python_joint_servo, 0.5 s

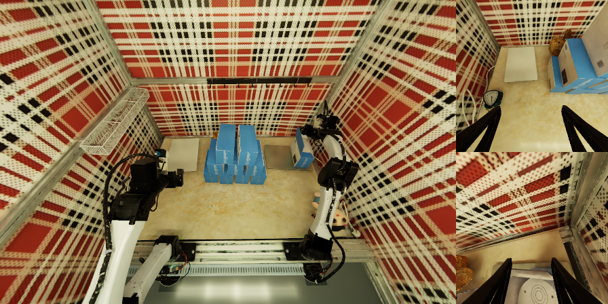R joints -19 143 137 -33 -22 9, 646 -467 162, 80 11 -59, -14 -93 -35, 62. L joints -3 49 62 -51 -1 -2, 264 298 285, 78 -1 -62, -1 -100 0, 92. Camera -50 53 799, 63 0 -77, -1 -100 -1
right.servo_j([-0.340, 2.498, 2.391, -0.581, -0.386, 0.151])
right.gripper.move(0.062)
left.servo_j([-0.044, 0.852, 1.081, -0.887, -0.023, -0.032])
left.gripper.move(0.092)

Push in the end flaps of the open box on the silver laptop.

right.servo_j([-0.320, 2.405, 2.320, -0.579, -0.361, 0.167])
